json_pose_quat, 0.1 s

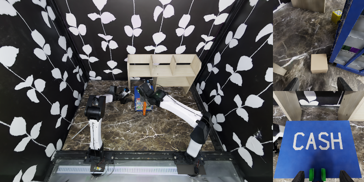R 366 -15 238, 72 5 -69, 5 -100 -1, 54. L 480 123 40, 33 -80 -51, -92 -38 0, 58. Camera -134 55 883, 64 0 -77, 1 -100 1
{"right": {"position": [0.366, -0.015, 0.238], "rotation": [0.016, -0.920, -0.022, -0.392], "gripper": 0.054}, "left": {"position": [0.480, 0.123, 0.040], "rotation": [0.277, 0.722, -0.481, 0.413], "gripper": 0.058}}

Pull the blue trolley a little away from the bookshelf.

{"right": {"position": [0.368, -0.009, 0.225], "rotation": [0.012, -0.924, -0.028, -0.381], "gripper": 0.055}}
